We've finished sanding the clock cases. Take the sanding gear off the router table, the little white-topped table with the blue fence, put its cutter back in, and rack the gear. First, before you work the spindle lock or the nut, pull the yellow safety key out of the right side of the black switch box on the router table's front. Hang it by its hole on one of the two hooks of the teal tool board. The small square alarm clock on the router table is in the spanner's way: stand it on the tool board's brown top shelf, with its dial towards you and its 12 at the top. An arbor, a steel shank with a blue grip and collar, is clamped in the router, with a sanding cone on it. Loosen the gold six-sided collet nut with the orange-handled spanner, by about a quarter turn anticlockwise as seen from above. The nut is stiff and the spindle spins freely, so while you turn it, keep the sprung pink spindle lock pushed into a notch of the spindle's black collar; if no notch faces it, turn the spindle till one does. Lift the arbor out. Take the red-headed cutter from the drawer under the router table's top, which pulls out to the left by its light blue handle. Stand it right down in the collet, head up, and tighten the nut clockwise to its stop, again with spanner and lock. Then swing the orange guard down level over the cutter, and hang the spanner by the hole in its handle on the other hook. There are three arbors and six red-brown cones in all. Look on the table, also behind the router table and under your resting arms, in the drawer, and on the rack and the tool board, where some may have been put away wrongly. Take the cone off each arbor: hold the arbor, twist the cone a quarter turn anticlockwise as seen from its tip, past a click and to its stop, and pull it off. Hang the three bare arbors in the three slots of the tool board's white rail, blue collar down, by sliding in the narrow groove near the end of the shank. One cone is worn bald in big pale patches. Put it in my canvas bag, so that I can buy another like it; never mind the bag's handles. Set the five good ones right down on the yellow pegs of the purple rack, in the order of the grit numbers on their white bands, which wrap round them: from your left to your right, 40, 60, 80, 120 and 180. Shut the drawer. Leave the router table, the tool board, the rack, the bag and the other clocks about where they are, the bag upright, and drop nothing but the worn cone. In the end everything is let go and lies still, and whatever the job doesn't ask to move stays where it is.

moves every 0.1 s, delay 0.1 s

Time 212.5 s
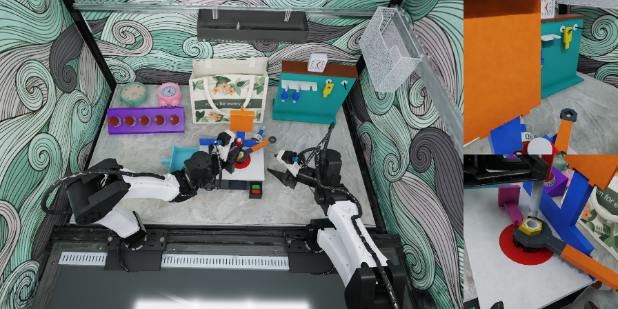C560 R537692354421531553548478585053 L510682368566507575575500434025

L500503500
hold
hold
hold
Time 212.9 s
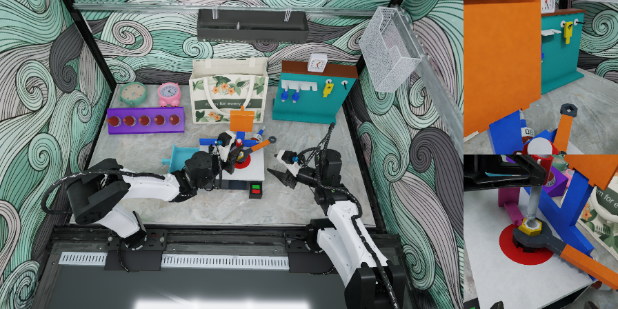C560 R537692354421531553548478585053 L509683368566509575575500434025

L500497501
L500496501
L500496501
L501496500
L501496500
L501497500
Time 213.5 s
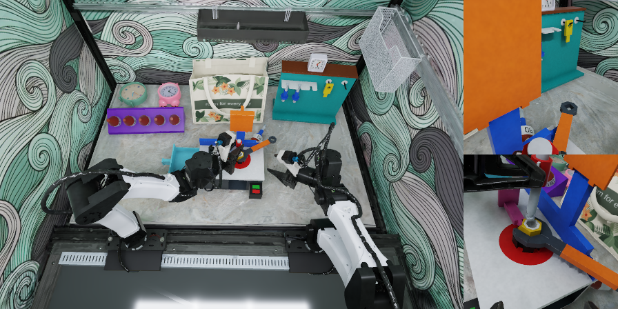C560 R537692354421531553548478585053 L509683368566510575575500434025

L500498500
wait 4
L500501500
L501503500
L501505500500500501490
L501507501
L501510501
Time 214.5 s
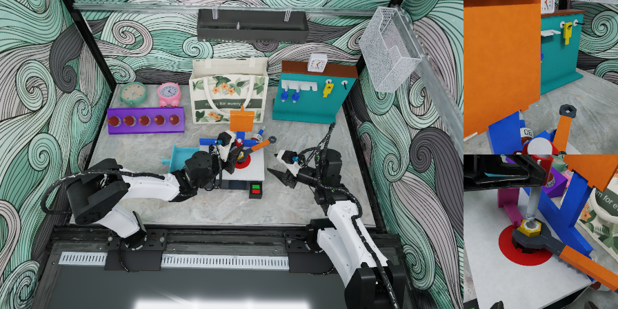C560 R537691354421531553548478585053 L510683368566509574575499434025

L502512501499500503490
L502514501499500503490
L502515502499500503490
L502514502499500502490
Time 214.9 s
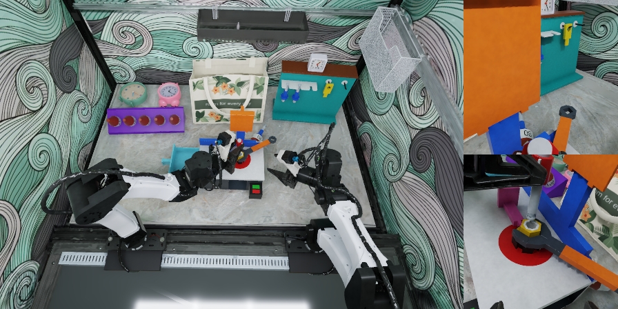C560 R537691354421531553548478585053 L510683368566508574575499434025

L502511501500500500490
L502512500
L501515500
L500519500
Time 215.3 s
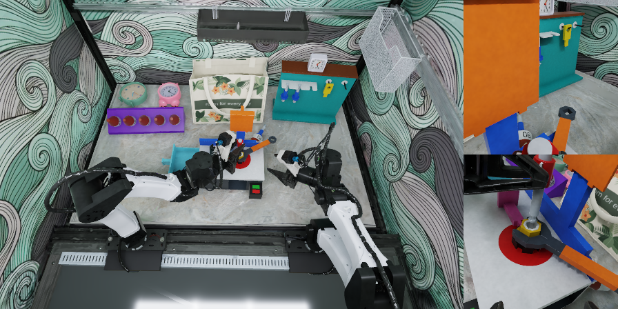C560 R537691354421531553548478585053 L510683368567507574575499433025

L498521500
L497523499499500503490
L497524499499500503490
L498525499499500503490
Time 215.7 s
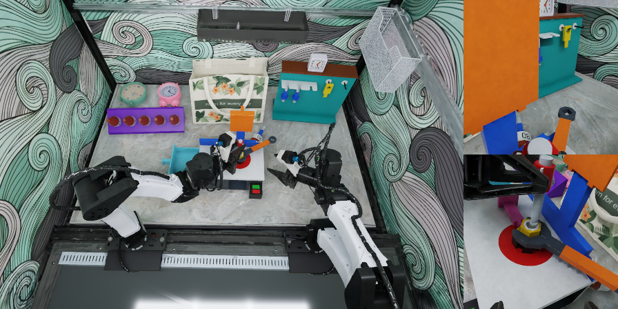C560 R537691354421531553548478585053 L511684368567506574575498433025

L498525499499500503490
L498527498498500505490
L497530498497500506490
L497531498497500507490
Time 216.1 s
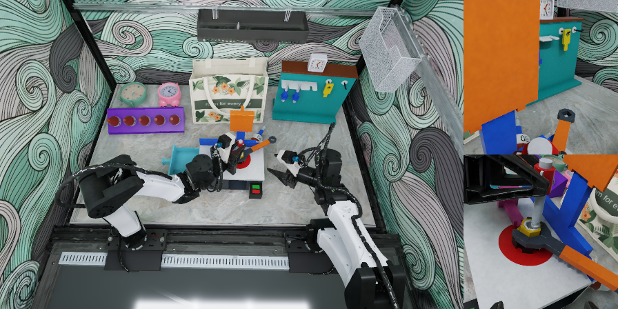C560 R537691354421531553548478585053 L511685368567503574574497433025

L496534498496500508490
L496537498495500510490
L496537498494500511490
L496537498494500511490
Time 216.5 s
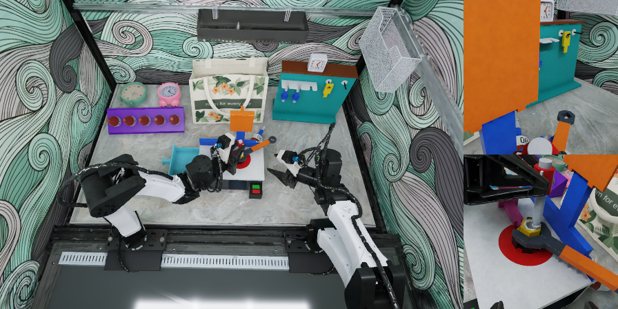C560 R537691354421531553548478585053 L511685368567501574574497433025

L496537498494500511490
L496537498494500511490
L496537498494500511490
L496537498494500511490
L496536497495500511490
L497536498495500511490
L500500500500500500490
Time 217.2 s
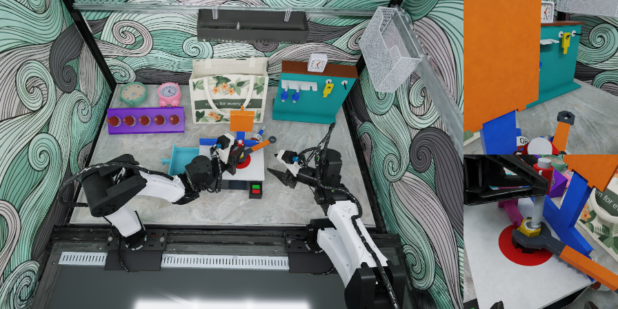C560 R537691354421531553548478585053 L511685368567500574574497433025

hold
hold
L500502500
L501487500500500500490
L502471500501500498490
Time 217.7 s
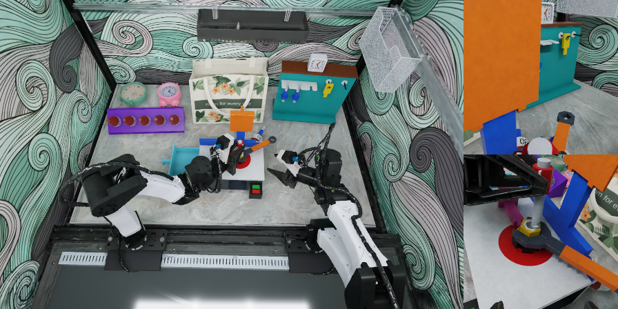C560 R537691354421531553548478585053 L511685368567500574574497433025

L500471500500500501490
L499470500499500502490
L498472500499500502490
L498474499499500502490
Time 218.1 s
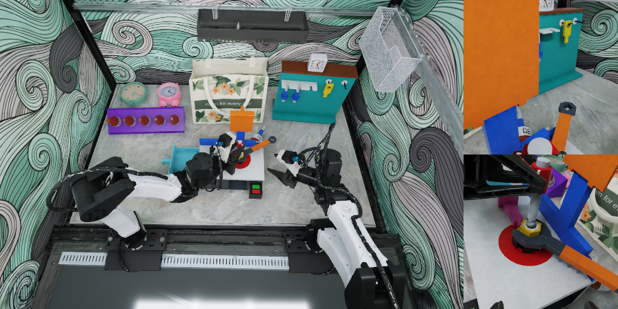C560 R537691354421531553548478585053 L510684368566510574574500433025

L499481500
L501487500502500497490
L502486501503500495490
L502485501503500495490
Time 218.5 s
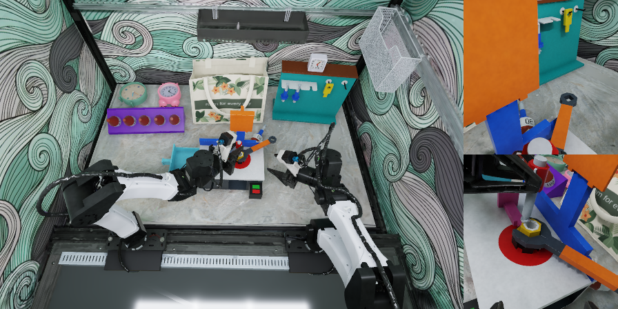C560 R537691354421531553548478585053 L509685367566515574574501433025

L502485502503500495490
L502485501503500495490
L502485501503500495490
L502485501503500495490
L502486502503500495490
L502486501503500495490
L502486501503500495490
L502487501503500495490
L501489501502499496490
L501492501
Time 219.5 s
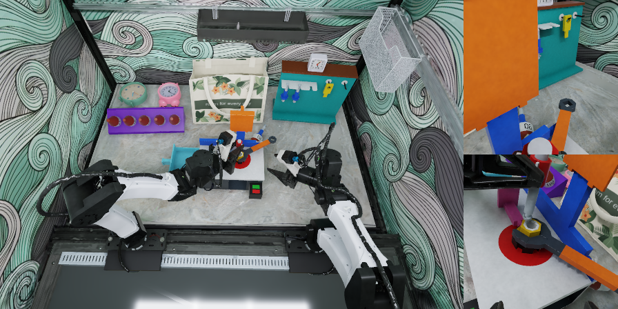C560 R537691354421531553548478585053 L510683367566512574574500433025

L500496501
L500497501
L500498501
hold
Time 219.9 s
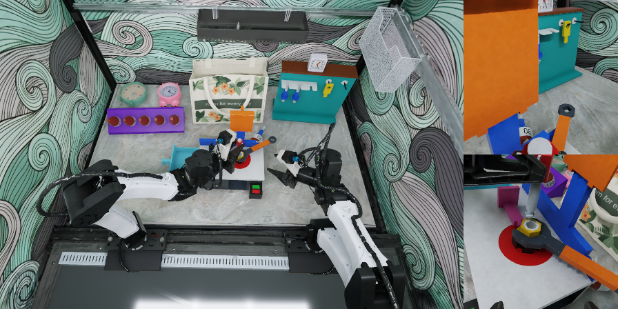C560 R537691354421531553548478585053 L510681367567511574574500433025

hold
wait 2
L499502501501500500490
L499503501
L499505501
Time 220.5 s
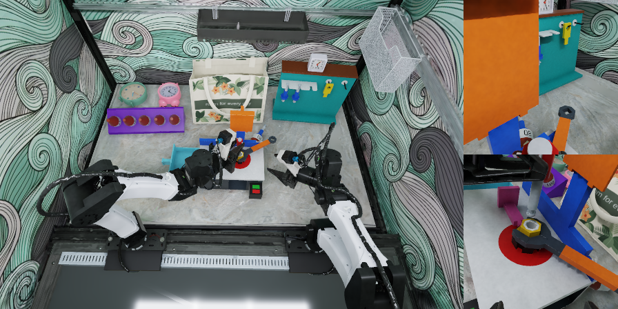C560 R537691354421531553548478585053 L510681368567510574574500433025

L499508500
L498508500
L498508499
L497508499
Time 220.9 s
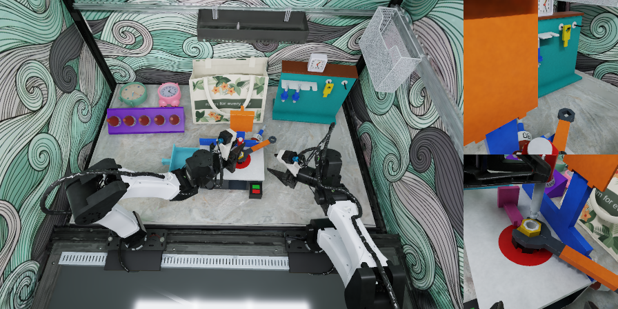C560 R537691354421531553548478585053 L511681368567508574574499433025

L497508499
L497509499
L497509499
L497509498
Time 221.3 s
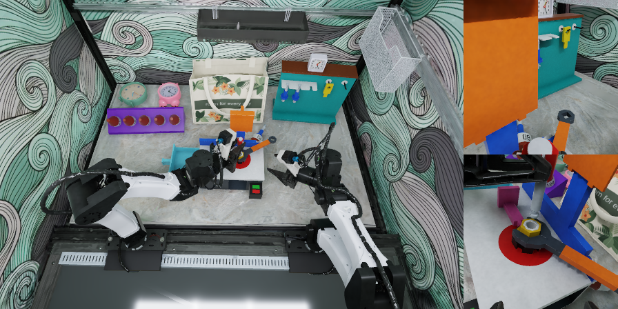C560 R537691354421531553548478585053 L510681368567508574574499433025

L498507498
L499503499
hold
hold
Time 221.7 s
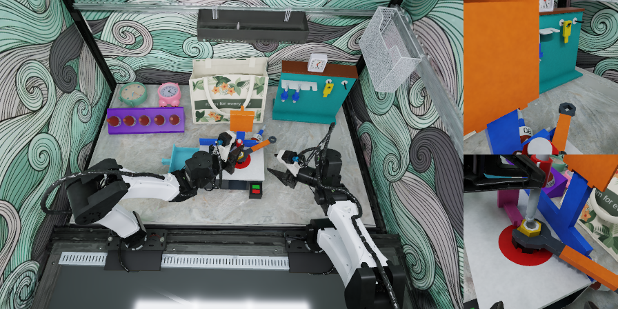C560 R537691354421531553548478585053 L510683367567509574574500433025

hold
L501502500
L501504500
L501506500499499501490
L501507500
L501506501499499501490
L501507502499499502490
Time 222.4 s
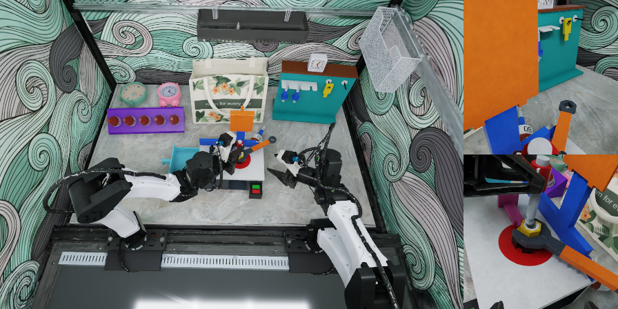C560 R537691354421531553548478585053 L510684368566510574574500433025

L501507502
L500509501
L500510501
L500512501
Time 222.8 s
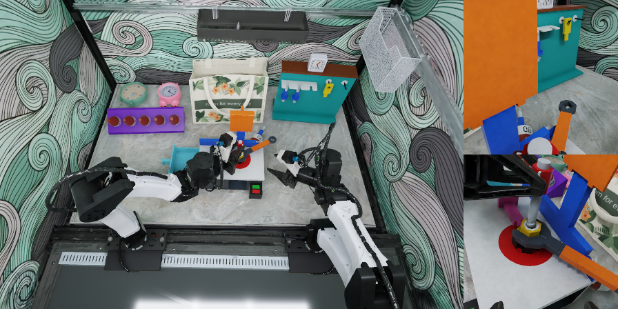C560 R537691354421531553548478585053 L510685368567510574574500433025

L499513501
L498515500
L498513500
L498513500
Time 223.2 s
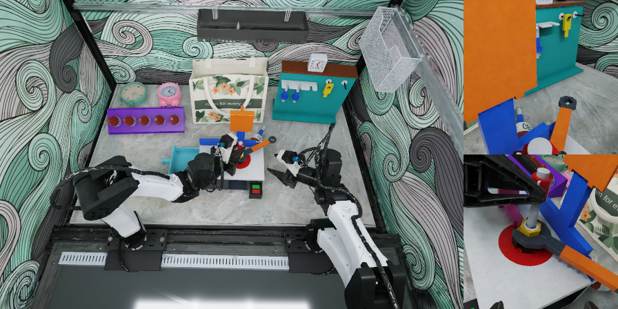C560 R537691354421531553548478585053 L511687368567510574574500433025

L497514500
L497514500
L497514500
L497516500
